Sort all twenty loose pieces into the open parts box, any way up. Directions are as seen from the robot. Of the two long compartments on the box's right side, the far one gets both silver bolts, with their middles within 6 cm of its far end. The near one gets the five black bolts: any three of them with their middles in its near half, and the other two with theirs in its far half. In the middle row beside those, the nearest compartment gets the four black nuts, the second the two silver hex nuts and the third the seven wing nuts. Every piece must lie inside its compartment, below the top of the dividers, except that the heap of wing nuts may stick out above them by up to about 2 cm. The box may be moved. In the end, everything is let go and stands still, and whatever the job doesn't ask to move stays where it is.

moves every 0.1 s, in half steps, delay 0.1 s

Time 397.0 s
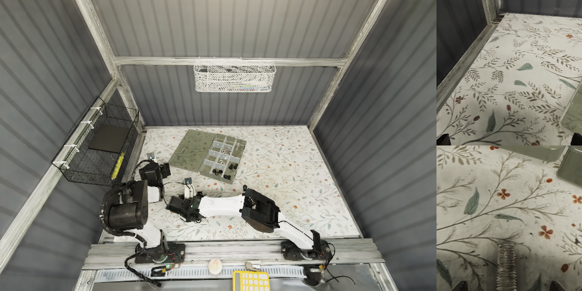C550 R469715346487566574599500517063 L419699380466541585594509533095

R501514490
R501514490
R501514490
R501514490
R501512490
R501510490
R500504494
hold
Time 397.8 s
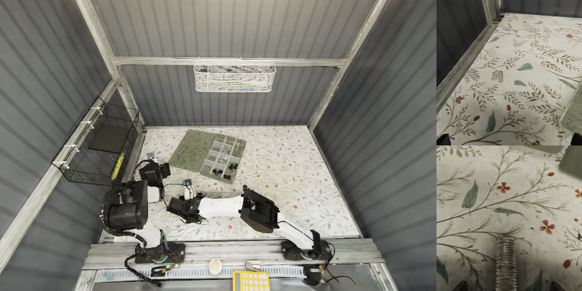C550 R470717345488567573598498518063 L419699380466541585594509533095

hold
hold
R501498499500500500460
R501498499500500500460
R501498499500500500477
R500498500500500500495
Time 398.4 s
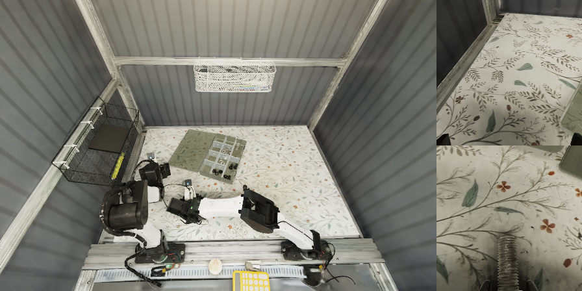C550 R470717345488567573598498518027 L419699380466541585594509533095

R500498500500500500495
R500498500500500500495
R500458492497498500473
R498418484493496502490
R516388501491494497490
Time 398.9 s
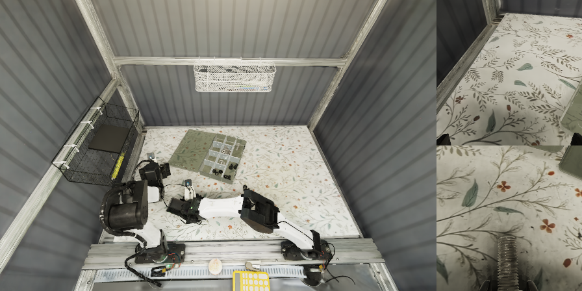C550 R470717345488567573598497518027 L419699380466541585594509533095

R532360519490492496490
R543354541490492499490
R554366554492494500490
R565396562491494497490
R564424561491494497490
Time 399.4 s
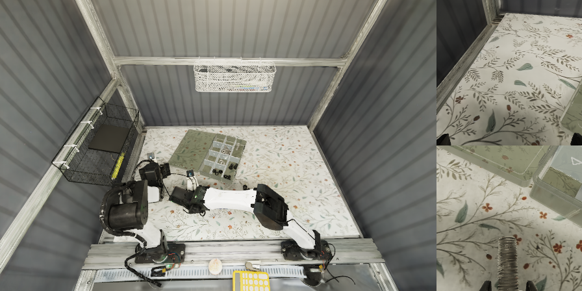C550 R477702349491571570598492521027 L419699380466541585594509533095

R555436558490490499490
R544430558493490504490
R526430542495490509490
R531428540495490509490
R539432543493490504490
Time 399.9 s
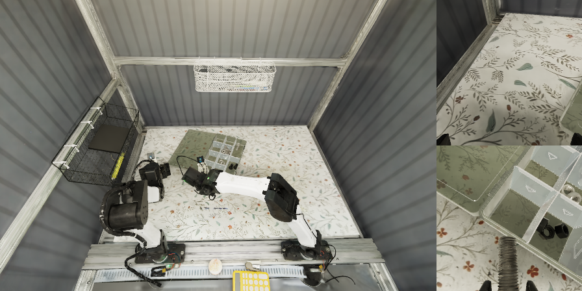C550 R489697361495574567597488521027 L419699380466541585594509533095

R552438550492490500490
R542442540493490502490
R542436546496492504490
R538430547496490507490
R539422557497490509490
